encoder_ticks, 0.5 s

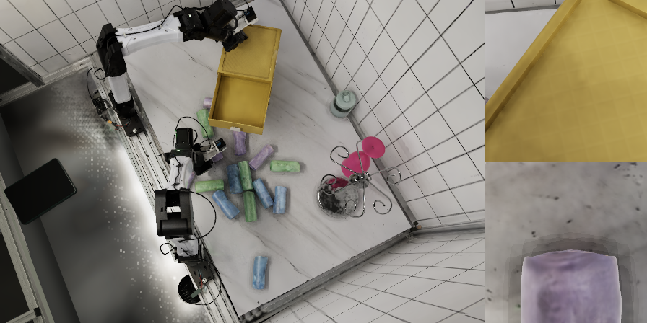R joints 65 106 59 -33 23 62, 201 -12 20, 43 1 -90, 4 -100 0, 29. L joints -5 101 93 -39 -1 0, 486 264 236, 69 -5 -73, -8 -100 -1, 0. Camera 163 -364 1391, 10 20 -97, 89 -45 0
2789,3249,2721,1677,2305,2750,29,1987,3192,3102,1608,2039,2046,0

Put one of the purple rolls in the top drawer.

2790,3181,2796,1527,2296,2752,14,1987,3198,3101,1592,2040,2045,0
